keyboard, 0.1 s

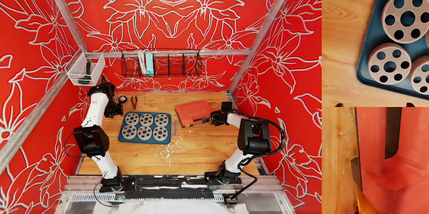R 365 815 553, -14 83 54, -20 -56 80, 39. L -296 673 485, 0 99 11, 97 -3 23, 60. Camera 865, -2 77 64, 100 2 0

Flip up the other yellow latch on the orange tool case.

R> r1 w1 x15
